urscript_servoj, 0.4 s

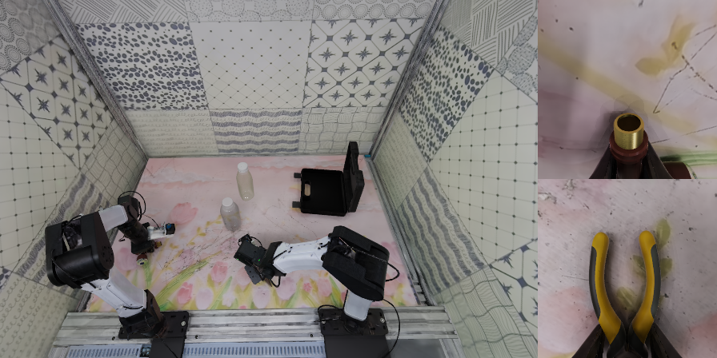R joints 64 98 48 -22 11 29, 172 -13 14, 29 20 -94, 56 -83 0, 38. L joints 19 98 52 -43 -1 89, 257 398 15, 0 0 -100, -93 -36 0, 20. Camera -129 -58 879, 63 0 -77, -1 -100 -1
servoj([1.1186, 1.7182, 0.8452, -0.3843, 0.1921, 0.4994]) # right
rq_move(143) # right
servoj([0.3328, 1.7118, 0.9055, -0.7434, -0.0125, 1.5549]) # left
rq_move(195) # left

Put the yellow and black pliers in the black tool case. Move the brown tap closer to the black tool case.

servoj([1.0211, 1.5970, 0.8397, -0.5001, 0.1770, 0.4804]) # right
rq_move(159) # right
servoj([0.2483, 1.5894, 0.8957, -0.8576, -0.0088, 1.3507]) # left
rq_move(212) # left
